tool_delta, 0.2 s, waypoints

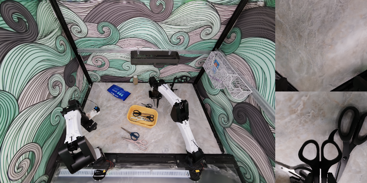R 154 822 614, 0 97 23, 100 -1 5, 18. L -322 755 328, 10 99 14, 79 0 -61, 88. Camera 893, 1 77 64, 100 -1 0

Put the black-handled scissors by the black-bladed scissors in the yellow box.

R504501490500502501495 L500500500500500500501
